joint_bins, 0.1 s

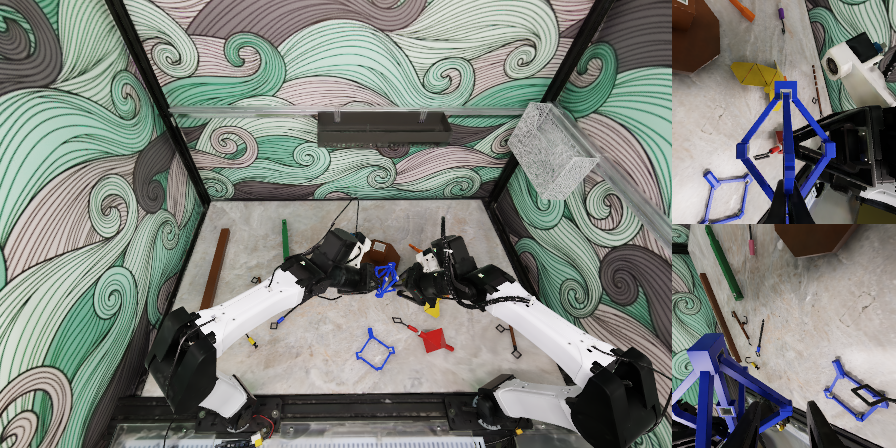R joints 26 72 53 -34 -28 61, 254 -91 169, 28 66 -70, -31 -63 -71, 34. L joints -44 85 66 -24 25 -42, 249 -36 203, 19 -76 -62, -31 -64 70, 4. Camera -135 75 876, 65 -1 -76, -1 -100 1

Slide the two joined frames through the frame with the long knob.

126 126 130 122 126 126 93 128 128 128 128 128 128 0
